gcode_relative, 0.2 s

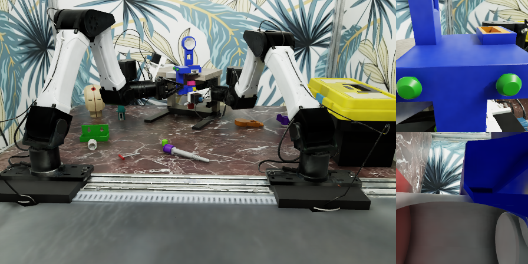R 523 -7 117, 49 87 2, -4 0 100, 17. L 426 37 149, 40 -92 2, -92 -40 2, 26. Camera -658 -73 354, 95 4 -32, 4 -100 0

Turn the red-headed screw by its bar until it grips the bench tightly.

T1 G91 G1 X-1.2 Y0.5 Z-1.3 A-0.2 B0.2 C0.4 S16.4
T2 G91 G1 X-0.1 Y-0.2 Z0.5 A0.2 B0.3 C0.0 S0.0
